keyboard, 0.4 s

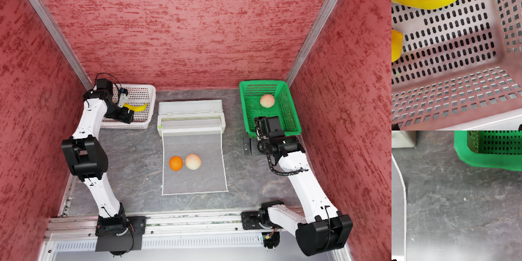R 259 766 389, -2 89 46, 100 -1 6, 90. L -347 806 565, 7 95 32, 96 2 -28, 84. Camera 948, 0 85 52, 100 0 0

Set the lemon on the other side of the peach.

L> a32 f5 w28 i1 q6 j1 x1
